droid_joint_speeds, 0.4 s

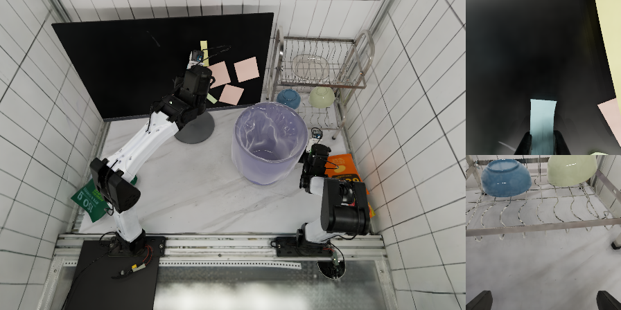R joints -7 88 25 38 1 2, 388 -356 85, 90 -13 -42, -15 -99 -1, 93. L joints -37 107 113 -32 -47 0, 483 103 365, 93 23 -30, 12 -93 -34, 17. Camera -139 -42 955, 48 0 -88, 0 -100 0

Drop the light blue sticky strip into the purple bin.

[0.00, 0.00, 0.00, 0.00, 0.00, 0.00, 0.00, -0.23, -0.12, -0.07, -0.25, -0.12, -0.22, 0.87]
